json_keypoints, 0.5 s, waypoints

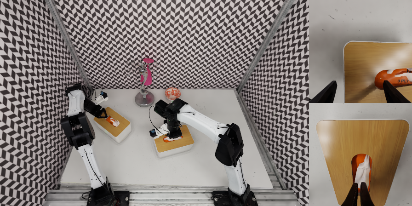R 276 -12 132, -1 -1 -100, 97 26 -1, 7. L 442 410 102, 13 -33 -93, -58 -79 20, 75. Camera -118 69 890, 63 1 -77, 0 -100 -1
{"right": {"points": [277.1, -9.9, 251.7, 263.2, -15.0, 131.9, 288.9, -8.2, 131.6]}, "left": {"points": [426.0, 450.4, 214.3, 414.2, 372.8, 111.8, 469.1, 448.1, 92.6]}}

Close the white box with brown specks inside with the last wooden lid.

{"right": {"points": [276.1, -9.5, 251.7, 262.9, -15.0, 131.7, 288.9, -7.9, 131.6]}, "left": {"points": [428.2, 449.3, 202.3, 419.3, 370.4, 100.5, 477.1, 443.9, 83.0]}}
